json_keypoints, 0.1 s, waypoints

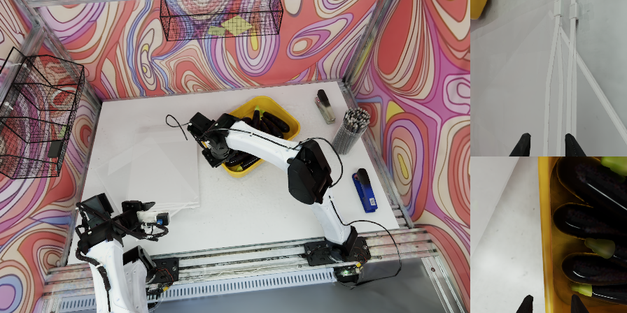R 331 42 99, 25 6 -97, 50 -86 7, 31. L 180 277 81, 57 -38 -73, -79 1 -62, 25. Camera -114 14 865, 50 -3 -86, -10 -99 -3
{"right": {"points": [301.6, 34.7, 215.5, 318.4, 64.0, 97.6, 343.8, 19.9, 101.3]}, "left": {"points": [111.4, 322.7, 167.9, 162.1, 277.0, 66.7, 197.5, 276.7, 94.6]}}

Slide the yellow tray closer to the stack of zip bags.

{"right": {"points": [300.7, 34.0, 195.4, 318.3, 62.0, 77.3, 343.5, 17.8, 81.6]}, "left": {"points": [132.1, 328.1, 152.2, 182.2, 274.9, 54.4, 217.2, 274.8, 82.8]}}
